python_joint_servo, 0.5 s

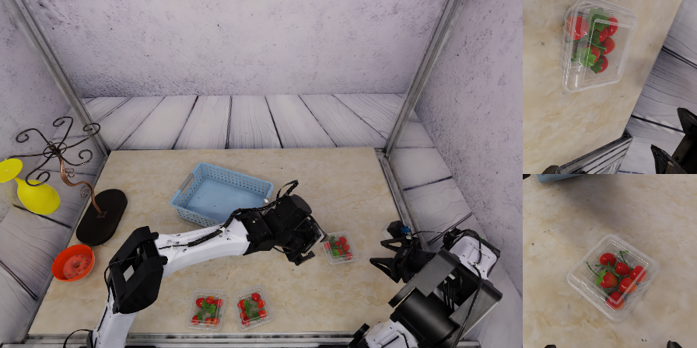R joints -51 89 56 -74 -53 -109, 230 -382 134, 52 62 -58, 76 -65 -2, 60. L joints -61 121 99 -22 12 -92, 248 -216 144, 15 -72 -68, 36 -60 71, 59. Camera -131 -67 874, 66 0 -75, 0 -100 -1
right.servo_j([-0.893, 1.553, 0.976, -1.296, -0.926, -1.905])
right.gripper.move(0.060)
left.servo_j([-1.068, 2.109, 1.726, -0.385, 0.217, -1.606])
left.gripper.move(0.059)

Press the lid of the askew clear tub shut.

right.servo_j([-0.893, 1.544, 0.974, -1.292, -0.934, -1.904])
left.servo_j([-1.069, 2.120, 1.738, -0.384, 0.216, -1.606])
left.gripper.move(0.060)
